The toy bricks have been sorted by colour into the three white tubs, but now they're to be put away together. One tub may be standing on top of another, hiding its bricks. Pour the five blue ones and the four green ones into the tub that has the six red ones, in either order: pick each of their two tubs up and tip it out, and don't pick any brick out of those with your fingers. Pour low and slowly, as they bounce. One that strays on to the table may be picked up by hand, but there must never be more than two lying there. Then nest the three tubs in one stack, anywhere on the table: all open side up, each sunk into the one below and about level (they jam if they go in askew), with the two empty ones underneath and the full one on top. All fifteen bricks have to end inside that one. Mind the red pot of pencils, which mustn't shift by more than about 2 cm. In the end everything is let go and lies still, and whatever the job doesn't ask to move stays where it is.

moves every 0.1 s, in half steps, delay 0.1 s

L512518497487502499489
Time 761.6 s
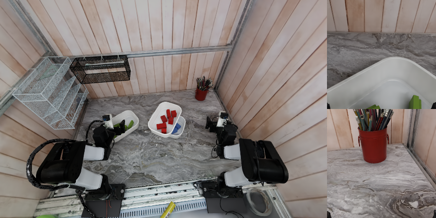C550 R577668372503518598600504496095 L418672371507524597600491495095

L523534493473504497489
L551530494462508497484
L572510499460512498489
L602486507458520497484
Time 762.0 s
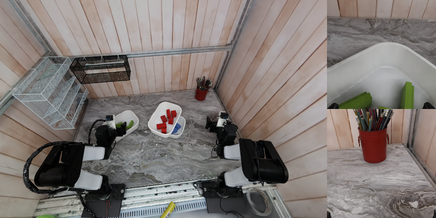C550 R577668372503518598600504496095 L423676370511535593599490491077

L617482507451522498489
L628478508447526501484
L631476505446526505490
L628478508448526508484
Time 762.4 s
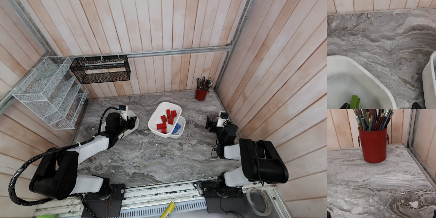C550 R577668372503518598600504496095 L445666375527549583596487476056

L625486509450524511489
L609492506456522511484
L597490507463518510489
L576490507473514508494
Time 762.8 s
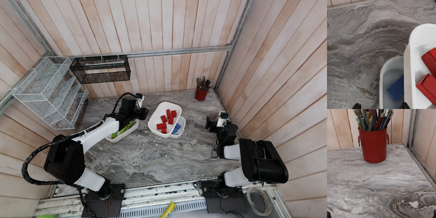C550 R577668372503518598600504496095 L468658381538563568592485464035

L565490511480512506500
L545496507486508503500
L533500505491506500500
L518504499493504501500
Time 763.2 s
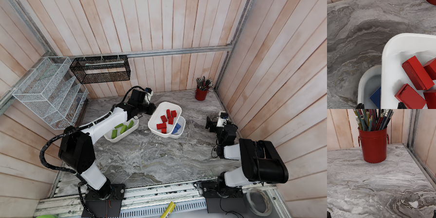C550 R577668372503518598600504496095 L478655384540568562590485459032

L512504498494502499500
L509500500
L509496500
L509496500
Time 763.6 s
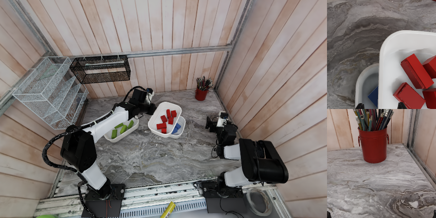C550 R577668372503518598600504496095 L479656384540570560590485459032

L508494501
L506496501
L504498500
hold
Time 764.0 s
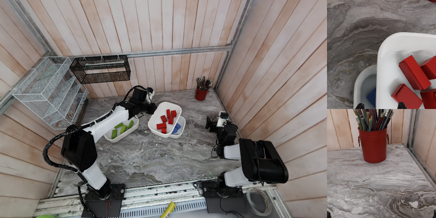C550 R577668372503518598600504496095 L480655384540570559589484458032

hold
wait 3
L506508507505500498500
L510516511508500497500
L510538511508500497500
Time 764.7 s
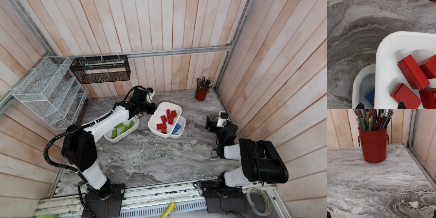C550 R577668372503518598600504496095 L480655384541569559589483458032

L506560507
L502570501
L501564498500498500500
L502544496500498500500
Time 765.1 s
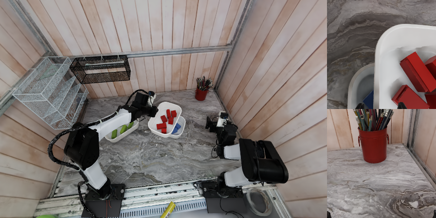C550 R577668372503518598600504496095 L481664384541569559589483458032

L501532498500498500500
L498520499502498501487
L496518498502498501487
L494516498501498503493
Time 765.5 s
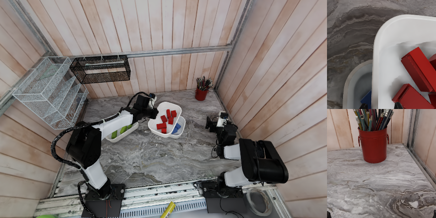C550 R577668372503518598600504496095 L482667384542570558589482458023

L494516498
L494516498
L494516498
L494514498
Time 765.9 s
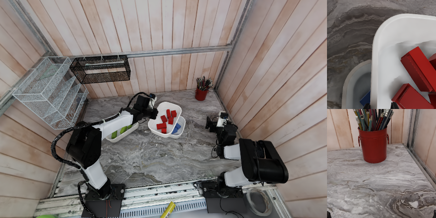C550 R577668372503518598600504496095 L482668383542570558589482458020

L496508500
L497502503
hold
hold
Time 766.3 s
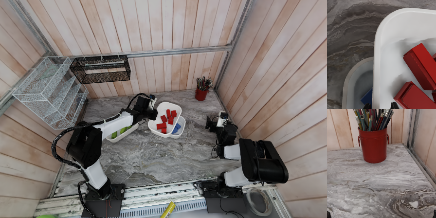C550 R577668372503518598600504496095 L482669383541570559589483458020

L498500499500500500493
L498502499500500500493
hold
hold
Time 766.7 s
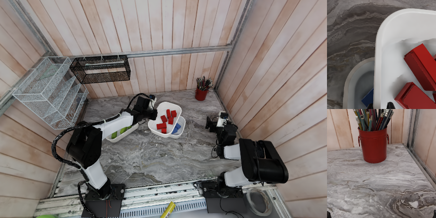C550 R577668372503518598600504496095 L482669383541570559589483458013

hold
hold
L500498500500500500487
L500498500500500500487
L500498500500502500495
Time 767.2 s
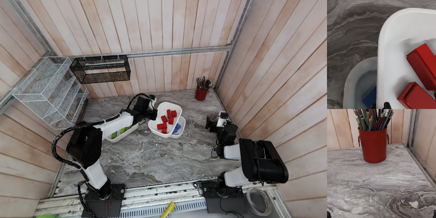C550 R577668372503518598600504496095 L482669383541570559589483458007

L500498500500502500495
L500498500500500500495
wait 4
L504472500500502496495
L508446497501504494495
L520420489503514493495
L533396479509522489495
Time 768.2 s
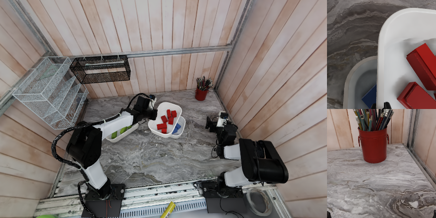C550 R577668372503518598600504496095 L481669383540571558589483458007

L552396451514542489495
L564402423516558487495
L577418398514570489495
L577440383511574490495
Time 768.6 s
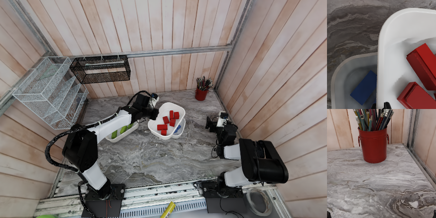C550 R577668372503518598600504496095 L487661377550569551581483444007

L572464374505576493495
L567478370504576495495
L567478372505574493495
L565478371506574492495
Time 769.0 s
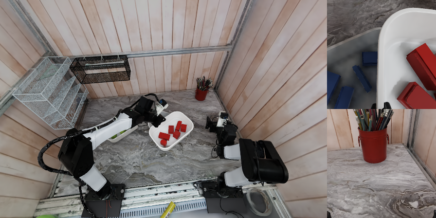C550 R577668372503518598600504496095 L497660360565569532557483419007

L566480378507572488495
L567484385508570486495
L560512406511560485495
L557540424510550487495
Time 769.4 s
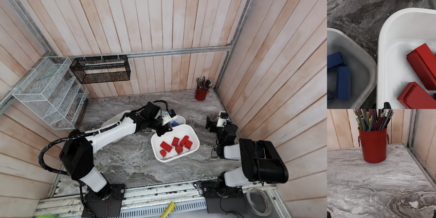C550 R577668372503518598600504496095 L507661344573568510528485405007

L539574450505534489495
L530590472501522492495
L515586485501512494495
L508572491500508496495
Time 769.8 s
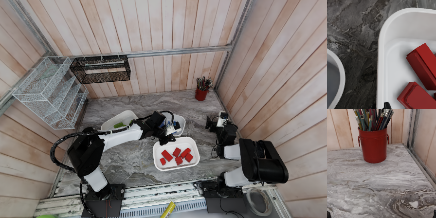C550 R577668372503518598600504496095 L511677336572570499514485402007

L507546490500506496495
L506530492499506497495
L508508492500506496495
L505504493500506496495
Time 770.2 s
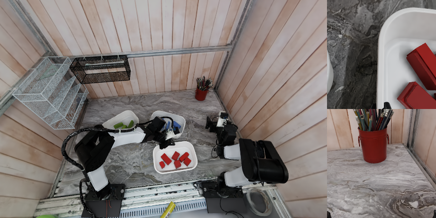C550 R577668372503518598600504496095 L510686335571571498513484402006

L504504491
L504504491
L502504490
L502504490
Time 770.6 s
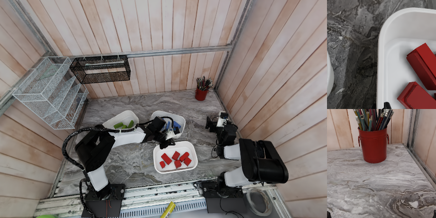C550 R577668372503518598600504496095 L510686335571570498513484402006

L501504492
L503502493
L502502496
L502502496
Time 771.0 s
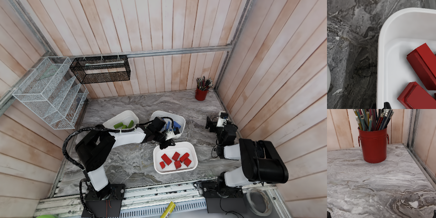C550 R577668372503518598600504496095 L511686334572570496511483402006

hold
hold
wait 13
L498502499499498502520
L498502499499498502520
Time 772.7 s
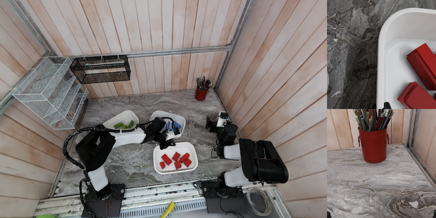C550 R577668372503518598600504496095 L511686334572569496510483402008

L499500502499498502515
L501492507
L501488507
L501488507
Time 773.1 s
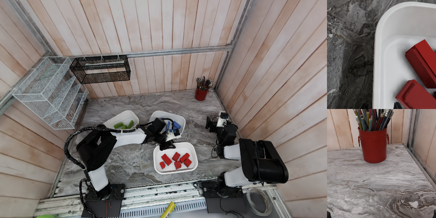C550 R577668372503518598600504496095 L511688333571570495510482402025

L501488507
L501488507
L502488505
L504488506
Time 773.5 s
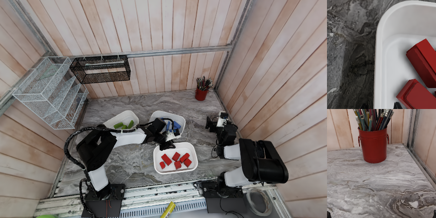C550 R577668372503518598600504496095 L510688333571570495510483402025

L505488504
L503490503
L501492503
L500494500
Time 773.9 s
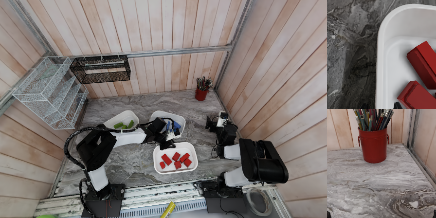C550 R577668372503518598600504496095 L511687333571570495510483402025

L502494501
L502494501
L502494501
L500496500
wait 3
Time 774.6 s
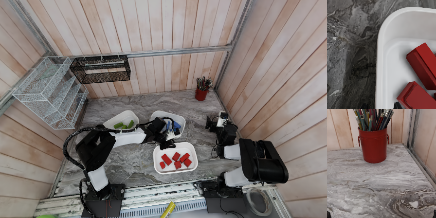C550 R577668372503518598600504496095 L511687333571570496510483402025

hold
L493488497497502503500
L487476494493502506500
L487454501495500507500
L488438508495496507500
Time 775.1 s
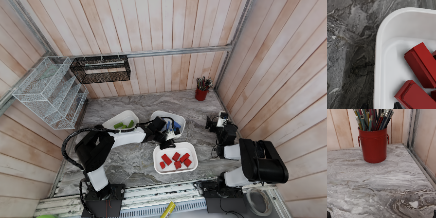C550 R577668372503518598600504496095 L511684333570571495511482402025

L489452526498482514500
L490472539499468523500
L492494553498448534500
L496506564499434543500
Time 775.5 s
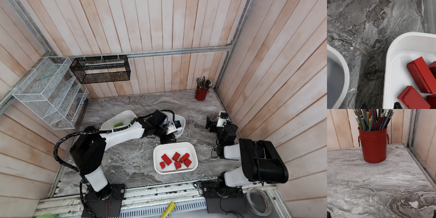C550 R577668372503518598600504496095 L511674338568573502520485403025

L507510573505422544500
L511522579509412545500
L511534581513408541505
L510534583517406536505
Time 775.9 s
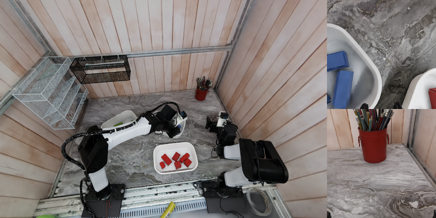C550 R577668372503518598600504496095 L517667349552581528553495415026

L511532581523412527500
L511528579528418521500
L510532568528430516500
L511534559528440512500
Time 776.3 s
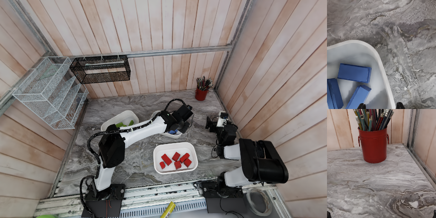C550 R577668372503518598600504496095 L524667360530580553581508442030

L509540545524452510500
L508542536520462509500
L505544524513476510500
L502546516509484510500
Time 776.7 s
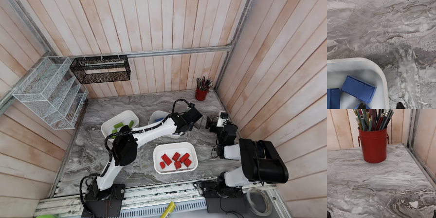C550 R577668372503518598600504496095 L529668366518573566591513461030

L496542509504490511500
L493540506502494512500
L494536504502496512500
L494536504502496512500
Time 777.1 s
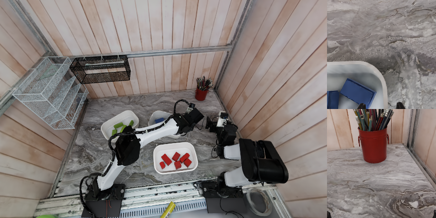C550 R577668372503518598600504496095 L529669368515572568592514464030

L494538504500496511500
L495538502500496511500
L496536500500496511500
L494524498499498506500
L498506499
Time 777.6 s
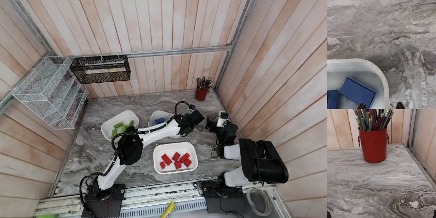C550 R577668372503518598600504496095 L529673368511572568592518466030

L499496502
L499494502
L499496502
L499496502
L499496502
L499496502
L499496502
L500496500
hold
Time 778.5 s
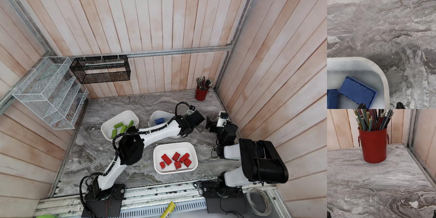C550 R577668372503518598600504496095 L529674368510572568592519466030

hold
L500496500
L500494500
L500492500
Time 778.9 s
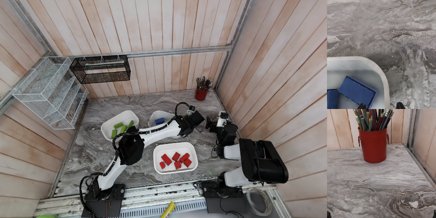C550 R577668372503518598600504496095 L529675368510572568592519466030

L501494498
L501492498
L501492498
L506504502503500497500
L510514507505500493500
L510534507504500495500
L508548506
L504552506
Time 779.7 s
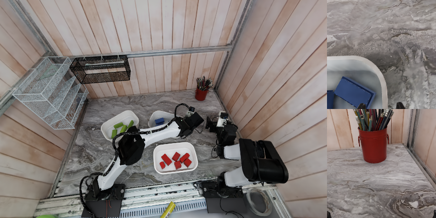C550 R577668372503518598600504496095 L529677368512571569592518466030

L498556506500500500500
L494550504498500504500
L495540502
L497532503498500504490
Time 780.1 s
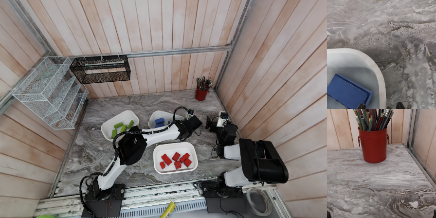C550 R577668372503518598600504496095 L529683368512571569593517466030

L497530501498500506490
L499522502498500504494
L498522504
L498522504
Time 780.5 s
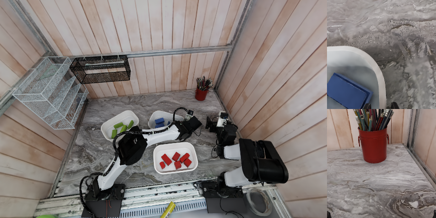C550 R577668372503518598600504496095 L528684367512571569593517466020

L498522504
L498522504
L499522502
L499522502
L499518502
L499506502
L501496503500500500493
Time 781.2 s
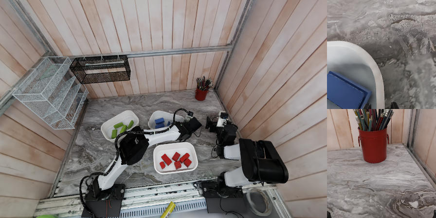C550 R577668372503518598600504496095 L528687367511572568592518466020

L501492503500500500493
L501492503
L500496500
hold
